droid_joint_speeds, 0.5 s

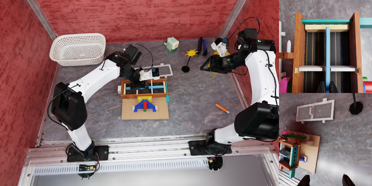R joints -13 84 87 -76 -32 -10, 309 -284 242, 36 45 -82, 11 -89 -44, 42. L joints -36 103 88 -54 28 51, 282 -4 156, -3 -56 -83, -100 5 0, 6. Camera -133 34 831, 49 0 -87, -5 -100 -2

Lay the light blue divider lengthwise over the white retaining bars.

[0.00, 0.00, 0.00, 0.00, 0.00, 0.00, 0.51, 0.00, 0.00, 0.00, 0.00, 0.00, 0.00, 1.00]
